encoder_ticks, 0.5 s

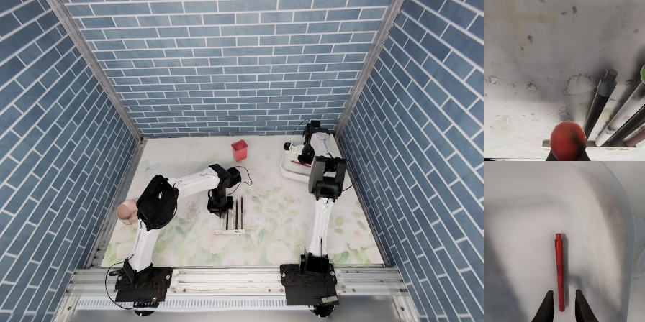R joints -9 137 120 -60 -4 -75, 512 -383 42, 22 3 -98, 89 -42 18, 20. L joints -45 126 95 -70 12 -44, 234 22 19, -28 1 -96, 0 -100 0, 8. Camera -138 -86 882, 62 1 -79, -2 -100 -3
1944,3610,3412,1362,2003,1194,20,1536,3485,3128,1250,2180,1545,8

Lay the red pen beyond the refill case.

1945,3609,3406,1370,2003,1193,20,1534,3479,3115,1250,2189,1546,4
